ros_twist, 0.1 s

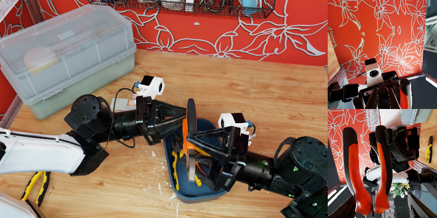R 145 -22 292, 17 98 7, -5 8 -100, 72. L 227 -4 288, 16 -96 22, -12 20 97, 15. Camera -109 1 724, 62 7 -78, 13 -99 1

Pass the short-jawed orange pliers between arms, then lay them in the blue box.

right_twist: {linear: {x: 0.003, y: 0.002, z: -0.012}, angular: {x: -0.01, y: 0.01, z: -0.03}}
right_gripper: {position: 0.072}
left_twist: {linear: {x: 0.002, y: -0.001, z: -0.003}, angular: {x: 0.00, y: 0.00, z: 0.00}}
left_gripper: {position: 0.000}
